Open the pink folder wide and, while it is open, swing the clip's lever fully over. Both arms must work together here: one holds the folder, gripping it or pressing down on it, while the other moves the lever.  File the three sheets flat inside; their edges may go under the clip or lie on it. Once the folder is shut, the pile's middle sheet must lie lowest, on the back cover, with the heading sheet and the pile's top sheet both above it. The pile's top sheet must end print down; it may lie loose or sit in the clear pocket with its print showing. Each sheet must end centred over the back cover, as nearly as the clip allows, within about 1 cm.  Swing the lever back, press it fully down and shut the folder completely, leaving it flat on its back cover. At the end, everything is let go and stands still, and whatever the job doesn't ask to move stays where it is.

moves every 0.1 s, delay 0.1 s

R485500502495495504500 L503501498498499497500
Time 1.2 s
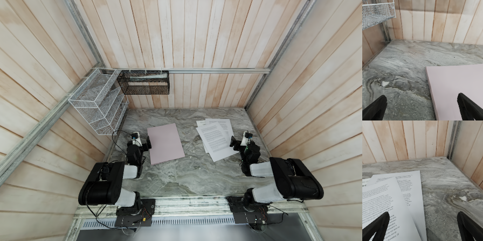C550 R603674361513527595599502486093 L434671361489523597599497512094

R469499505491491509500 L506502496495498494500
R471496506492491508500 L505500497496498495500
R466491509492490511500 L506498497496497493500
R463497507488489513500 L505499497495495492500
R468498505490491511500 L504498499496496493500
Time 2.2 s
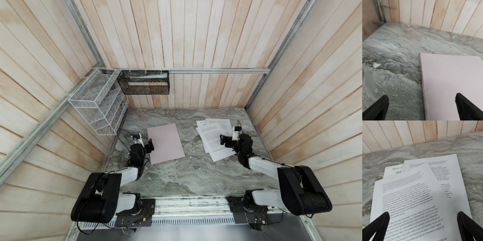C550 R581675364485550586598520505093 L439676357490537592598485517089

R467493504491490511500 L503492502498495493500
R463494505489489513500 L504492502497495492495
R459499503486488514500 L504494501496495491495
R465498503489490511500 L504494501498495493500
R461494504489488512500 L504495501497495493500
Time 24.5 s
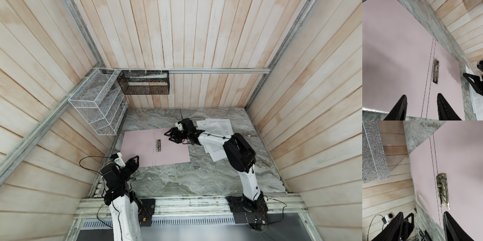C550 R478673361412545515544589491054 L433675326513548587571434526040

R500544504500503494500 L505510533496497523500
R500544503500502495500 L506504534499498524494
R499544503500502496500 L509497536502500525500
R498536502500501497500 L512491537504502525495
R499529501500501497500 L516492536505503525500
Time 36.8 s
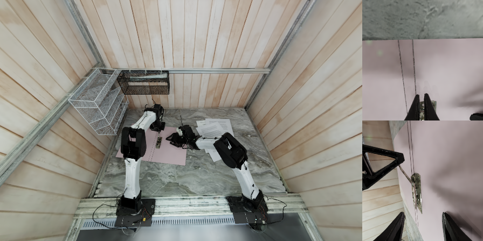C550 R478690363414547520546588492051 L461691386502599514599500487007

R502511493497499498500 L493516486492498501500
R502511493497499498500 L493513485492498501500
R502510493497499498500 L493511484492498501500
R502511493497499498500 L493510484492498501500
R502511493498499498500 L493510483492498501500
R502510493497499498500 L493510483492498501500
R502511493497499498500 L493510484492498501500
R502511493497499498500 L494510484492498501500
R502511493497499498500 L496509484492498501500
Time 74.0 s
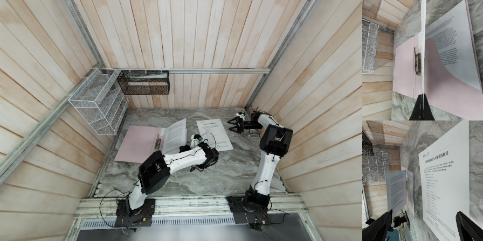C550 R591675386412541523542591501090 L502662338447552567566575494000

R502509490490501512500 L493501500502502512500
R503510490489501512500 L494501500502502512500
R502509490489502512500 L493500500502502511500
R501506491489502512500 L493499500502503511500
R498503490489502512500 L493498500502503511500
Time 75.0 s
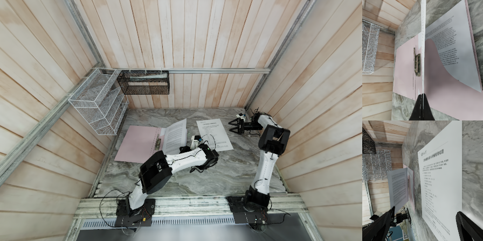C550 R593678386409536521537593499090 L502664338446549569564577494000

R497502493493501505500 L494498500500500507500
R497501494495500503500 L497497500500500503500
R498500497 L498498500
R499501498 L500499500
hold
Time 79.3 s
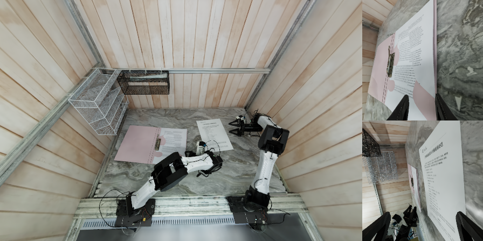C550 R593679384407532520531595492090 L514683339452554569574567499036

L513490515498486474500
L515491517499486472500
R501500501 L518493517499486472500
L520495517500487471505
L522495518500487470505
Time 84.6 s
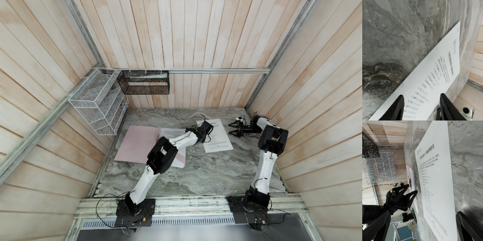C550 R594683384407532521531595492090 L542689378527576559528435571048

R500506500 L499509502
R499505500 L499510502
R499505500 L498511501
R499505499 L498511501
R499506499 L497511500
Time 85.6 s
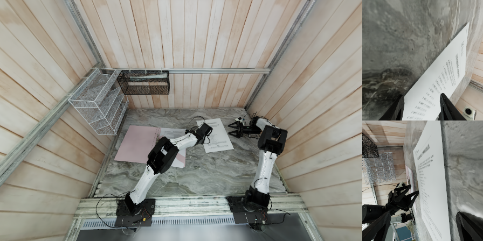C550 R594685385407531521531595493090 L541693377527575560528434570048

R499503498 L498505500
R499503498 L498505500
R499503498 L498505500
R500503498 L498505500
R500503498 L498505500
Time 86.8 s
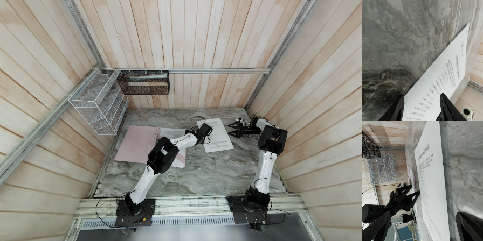C550 R593685385407529522528596493090 L542693377527575560526434571048

R484503497499498497500 L498504499
R481503498499497496500 L498504499
R479503498499497496500 L498504499
R480503498499498496500 L498504499
R481503498499498496500 L498504499
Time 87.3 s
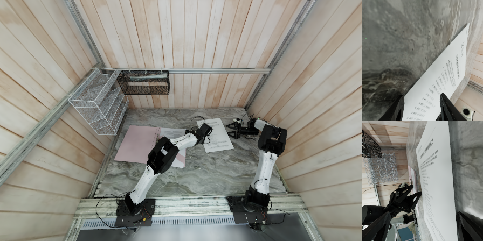C550 R589685384407528522527596493090 L542693377527575560526434571048

R487503499499498496500 L498504499
R491503500499499496500 L498504499
R495501499500499497494 L498504499
R497499498502499497494 L498504499
R497497498503498498490 L498503499
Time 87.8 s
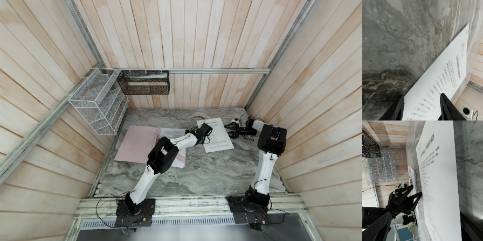C550 R586686383407529522528596493086 L542693378527575560526434571048

R498493498503498499494 L498504499
R499491498505498499480 L498503499
R499488498505498500483 L498503499
R500487499506499500469 L499489500
R500486499506499500477 L499475500
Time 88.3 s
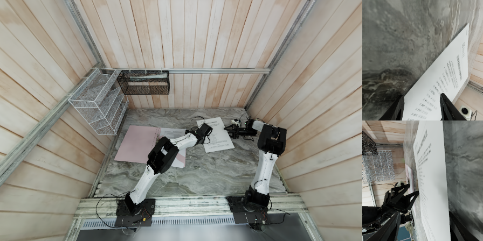C550 R586687382407531521531595495057 L542693378527575560526434571048

R501486500507499500460 L499462500
R502484502509499500470 L500449501
R502483503509499502482 L505448503503501498500
R501483503508499504500 L509450505505501496500
R501483503507500505491 L501446499507501495500
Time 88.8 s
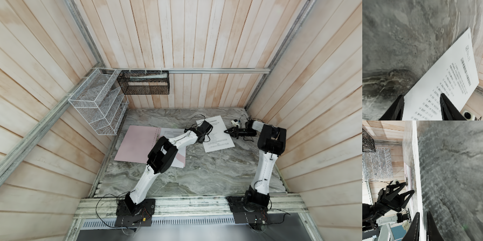C550 R586688381407532520532595499008 L539691376522580556529440575048

R502483505507500506493 L494435494510501494500
R503486505505501506500 L487423490512501493500
R504492504503500502500 L495418496513501491500
R504493504502501502500 L506418506515501489500
R504493504502501502500 L510429509514502489500
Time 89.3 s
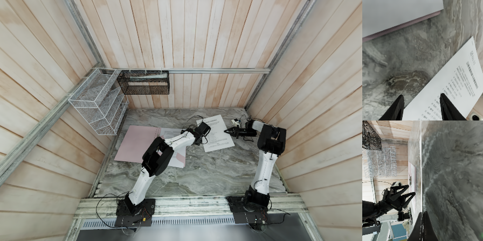C550 R585686381406526521527596503001 L532688371518582555531442576048

R504493504502501502500 L497439499513502491505
R504493504 L485438491513502491505
R503494503 L476431487515501491500
R501495502 L490425498517501489500
R499496502 L504429507517501488500
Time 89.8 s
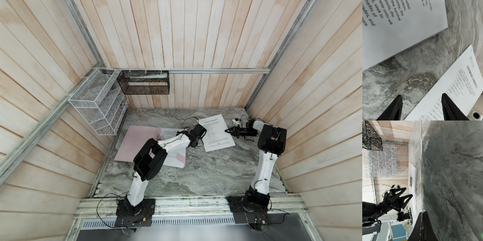C550 R586685381406526522527596504000 L523685365516581556532442575053

R499496502 L511438510515502489500
R496482501501500505500 L497450499513502491500
R494468500500500508500 L483452490514502491500
R492457499499500511500 L474449486515501491500
R492462498499500510500 L485441496517501489500
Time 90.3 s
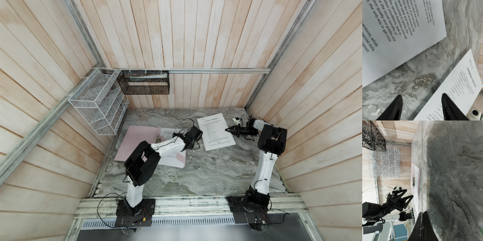C550 R586681382405523522524597504000 L516684361515580559532440573053

R480467495499500508500 L488440499518501488500
R469472492499500507500 L486446497518502489500
R460470490499500505500 L477453490517502491500
R466466497504500503500 L485452496517501491500
R469468497507502502500 L487450497518501490506
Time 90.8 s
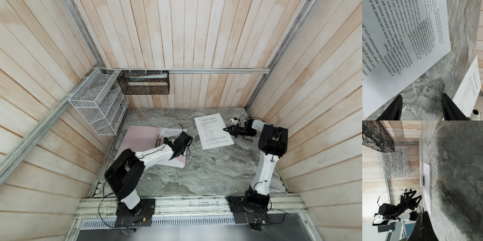C550 R578674378403516521516599497000 L502682354515576563531436570053

R471477492507505501500 L485452496518502490506
R467484484505507501500 L476456491517502491500
R473482494507505500500 L484455496516502491500
R469480494509506498500 L487455497517502491500
R466479491509508497500 L486458495517502491500
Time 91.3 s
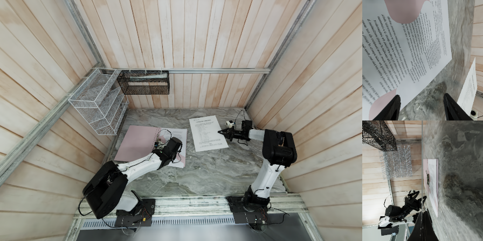C550 R567672370404514524512599494000 L490680347515572568529431566058

R465479489510510497500 L477462490517502492500
R475478497511509497500 L484460495516502492500
R476477498511510498500 L486459496516503492500
R475477496511511498500 L485462494516503492500
R469480487510512498500 L478466489516503493500
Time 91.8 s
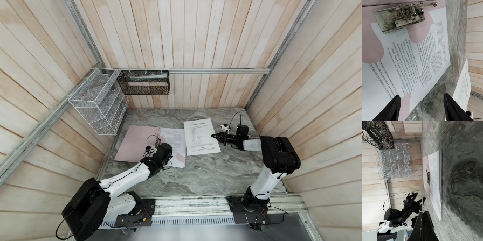C550 R554672362405516528514599493000 L477679340514567573528427563058

R474480491510510499500 L486466493515504493500
R476478493510512499500 L487467493515505494506
R476478493511513500500 L484470491514505494506
R471479487510514500500 L477474486514505495500
R476478492510511501500 L486473490513506495500
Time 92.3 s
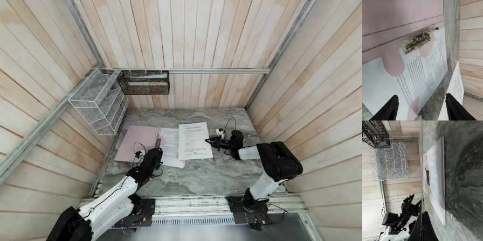C550 R542673353407519532517598492000 L464678334512561578525422558063

R476478501511512501500 L485474491512507496500
R474478508511511501500 L482475492512507497500
R467481507510511500500 L474479489512507498500
R473482506509509501500 L486477492512509498500
R474486513509509501500 L487477495512511499500
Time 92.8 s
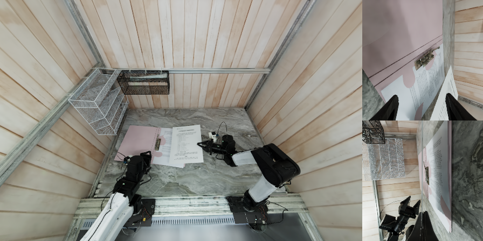C550 R528674347409523535522597492000 L448677329508556582519418554063

R472489519509509501500 L485478497512512500500
R465493520509509501500 L476476497515511500500
R471489515510507502500 L489472500516513501500
R484483515510508504500 L493470503517517502506
R494478516510508505500 L491468506518518504506
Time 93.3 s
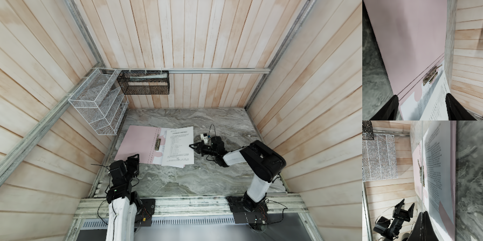C550 R516679347411528536527596492000 L433679325506556583514417554064

R496476516510507505500 L476469507518514505500
R497477515510506505500 L485464511520515507500
R496478513509505505500 L483459514523516511500
R495480511509505505500 L475455516526515515500
R494480511509505505500 L462458515525511515500
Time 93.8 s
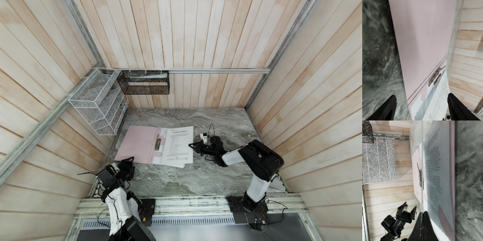C550 R516680349412529538528596492000 L424684322513555583507416554068

R494479510509505505500 L470459515523511516500
R493482510509505505500 L479467513523512518500
R493484510508504505500 L485473511522511520500
R493486509508504505500 L487481509520510518500
R494486509508504505500 L490486506518509516500
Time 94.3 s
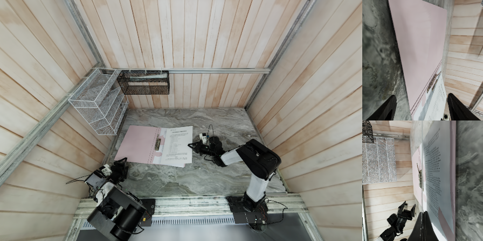C550 R515681350412528539528596493000 L414685322513547587508412546068

R495486508507504504500 L492485506517508515500
R495486507507504504500 L491481507517507516500
R496486507506504504500 L491479509515507516500
R495489507506504504500 L492479508512506514500
R494491507506504504500 L493479508510505513500
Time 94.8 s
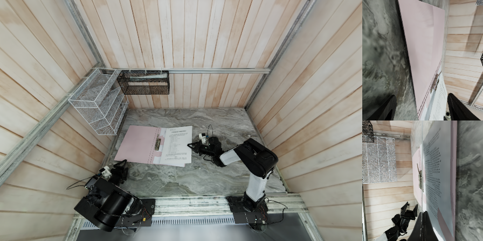C550 R514681350412527539527596494000 L413689321514540590511409539068

R494493507506504504500 L494480507509505512500
R494494506505504504500 L494480507509504512500
R495495505505504503500 L494480507509504511500
R496493505504505503500 L494480507508504511500
R497492504504505503500 L495481506508504510500
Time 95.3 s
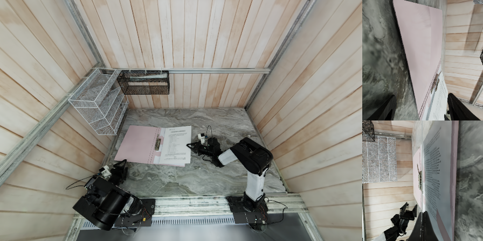C550 R512683351412525540526597497000 L412688321514539591514408537068

R498491505503504503500 L497483506507503508500
R498491505503504503500 L498487505505503505500
R498491505503504503500 L498492503503502502500
R499491505503505503500 L499496502
R499491504503504503500 L499498501
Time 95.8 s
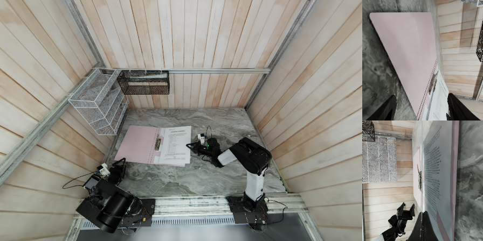C550 R512683351412525540526597497000 L411684323513534593523408531068

R500491504503503502500
R501491504503502502500
R500492502503501502500
R500492501503500502500 L501502500
R499494499 L501502500
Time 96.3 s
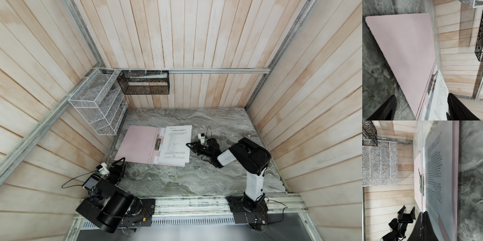C550 R512682352413523544524597497000 L411683323514534593523408530068

R499496499
R500498498
R500500498
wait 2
R497501496499497500500
R494501494499495500500
R493502495499496500500
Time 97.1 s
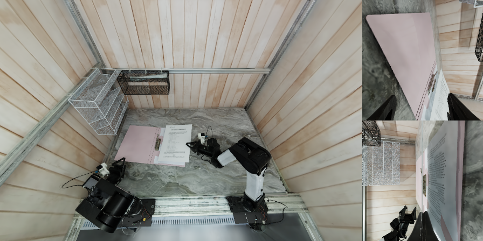C550 R512681352413522544523597499000 L411683323514534593523407530068

R494502495499496500500
R495503497
R496504499
R495505499499498496514
R494505500499498492509
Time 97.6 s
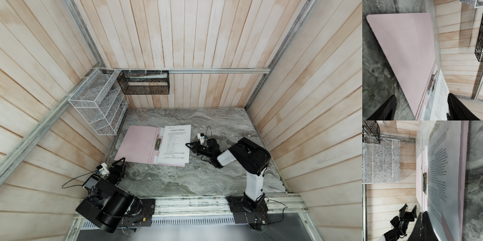C550 R511681351412522542523597499002 L411683323514534593522407530068

R493506500499498488513
R493501503500499486505
R494499504500500484511
R494503505500501481507
R495509504499501478511
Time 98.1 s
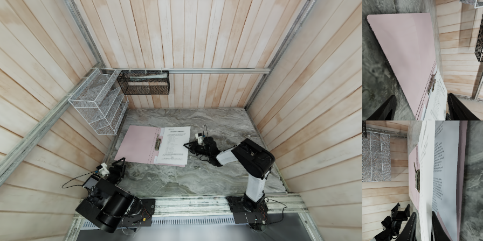C550 R508683350414533540535594498020 L411684323514534593522407531068

R497513503498501476508
R499514502498501476511
R500513501498501476507
R499511501498501481505
R498508501499500487500
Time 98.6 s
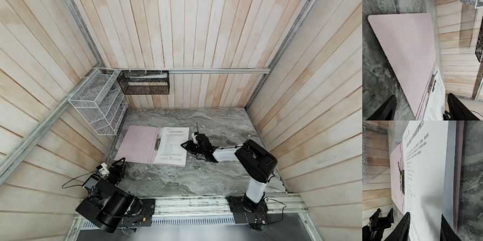C550 R505687350425554539557582496036 L411684323514534593522407531068

R497506502500500491500
R495507503500500493500
R492507504500500495500
R491510504499500495500
R495511503499501495500
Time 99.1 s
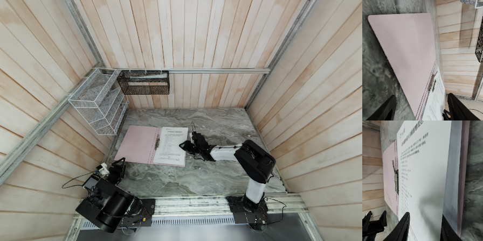C550 R502688351429559539563578496037 L411684323514534593522407531068

R498508502499501496500
R504505502499501497500
R509504502499500497500
R512504502499500497500
R515504500499500497500
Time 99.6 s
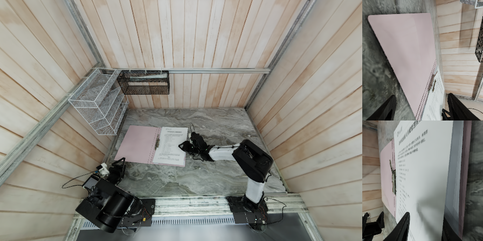C550 R501689350430560539564577496037 L411684323514534593522407531068

R519503499
R519500499
R518496499
R518496499
R515483499
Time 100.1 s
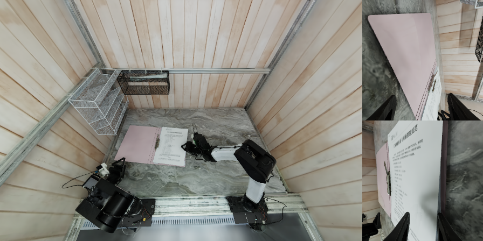C550 R507691350432562540566575495037 L411684323514534593522407531068

R513470499
R496463499497495504505
R480463499493492507505
R465476500491490509500
R458487499489490510500
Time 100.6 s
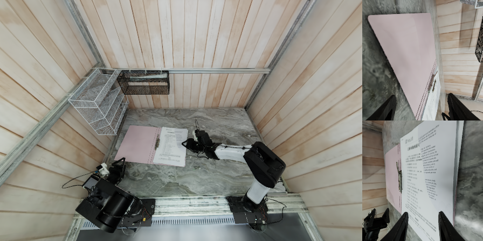C550 R506680351428558538562578497041 L411684323514534593522407531068

R465504496488492507500
R463511492486491506500
R459507494487491508500
R462500498489493508500
R460498497490492509506
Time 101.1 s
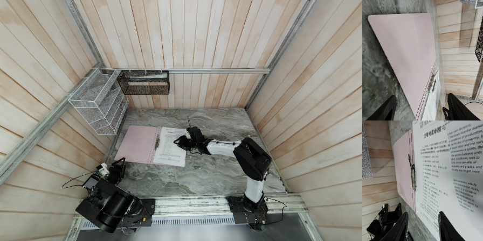C550 R492680352419554525554584494041 L411684323514534593522407531068

R458498497490492510506
R461497499491492510500
R460501498491492510500
R463502498491492510500
R463502499491493509500
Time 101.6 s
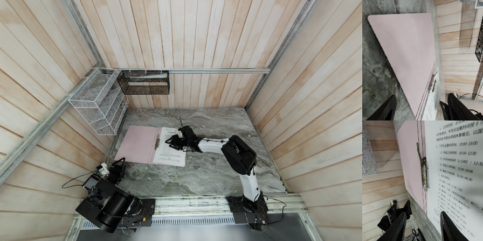C550 R477681352413547514546588490046 L411684323514534593522407531068

R474501498493494507500
R480502498494495506500
R483504499495495506500
R483506500495495506500
R484508499495495505500
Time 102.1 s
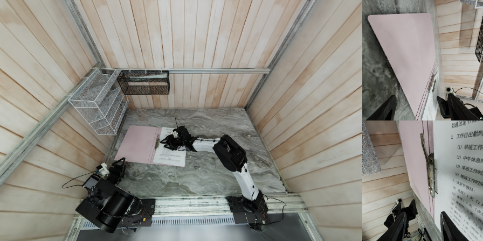C550 R469684353409541507540591486046 L411684323514534593522407531068

R486505498496495504500
R487503498497496504500
R488501498497496504500
R488503499497496504500
R488504499497496504500
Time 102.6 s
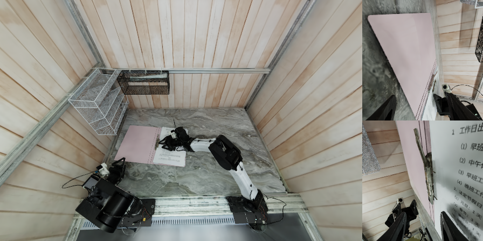C550 R465687353407538503537592484046 L411684323514534593522407531068

R491503499497496503500
R494501498498497502500
R495499498499497502500
R495498499499498502500
R495499498
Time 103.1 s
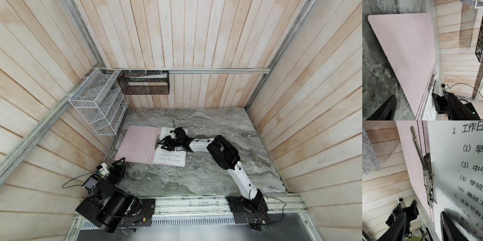C550 R464688353407536502535592483046 L411684323514534593522407531068

R496500498
R496501498
R498501499
hold
hold
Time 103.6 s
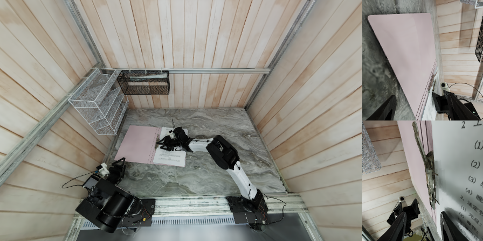C550 R463688353406534500534593483046 L411684323514534593522407531068

hold
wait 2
R495501502500504499500
R489500503500509499500
R483500504500513500500 L500500501
R481500505500516500500 L501501501
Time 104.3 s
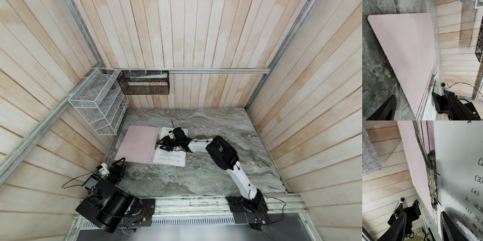C550 R461687352406535502534592482046 L411684323514534593522407531068

R488499508500513500500
R495498512501510500500 L500501501
R501496514502508501500
R502497513502506501500 L499500501
R503492511502505500500 L499501501
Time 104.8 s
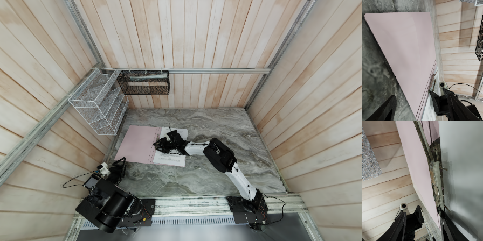C550 R456688350407535508533592478046 L412684323514534593523407530068

R503486510502504500500 L500501501
R503482509502503501500 L500501501
R502478508502503501500 L500500501
R502476508502503501500
R503476508502503501500
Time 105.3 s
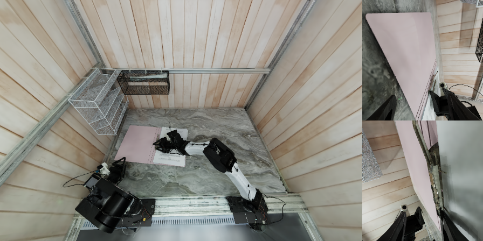C550 R456688351407536510533592477046 L411684324514534593522407531068

R503473508502502501500 L501500501
R503469508502502501500
R503466508503502502500
R503464508503502502500
R503464508503502503500
